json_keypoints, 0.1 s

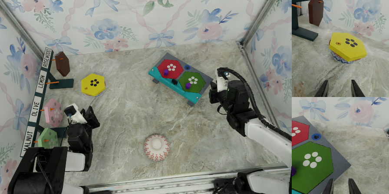R 403 -269 155, 89 1 -46, 8 -99 12, 22. L 365 296 93, 97 5 -25, 13 -94 31, 33. Camera 3 52 853, 47 -2 -88, -9 -100 -2
{"right": {"points": [296.2, -270.1, 210.4, 401.2, -247.6, 152.7, 404.4, -289.5, 157.8]}, "left": {"points": [248.8, 290.5, 123.3, 368.2, 271.2, 101.3, 361.4, 321.2, 84.8]}}

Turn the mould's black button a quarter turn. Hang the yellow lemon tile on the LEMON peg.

{"right": {"points": [312.0, -249.6, 231.3, 399.9, -209.6, 157.0, 412.3, -249.8, 162.1]}, "left": {"points": [251.2, 286.4, 122.9, 372.9, 276.2, 110.7, 362.6, 318.5, 82.7]}}
